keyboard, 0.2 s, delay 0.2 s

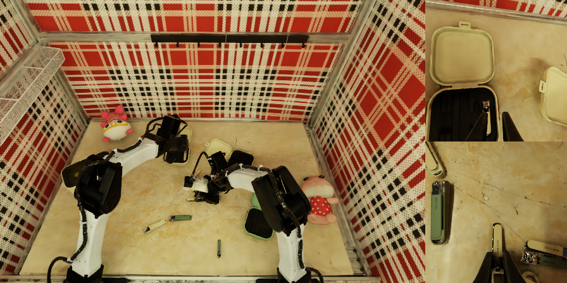R -52 864 436, -64 77 -2, -1 2 100, 11. L -121 797 659, 27 74 61, 96 -25 -12, 15. Camera 883, 1 76 64, 100 -1 0

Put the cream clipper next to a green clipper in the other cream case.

R> d37 r5 w37 e5 l1 x11 L> x1
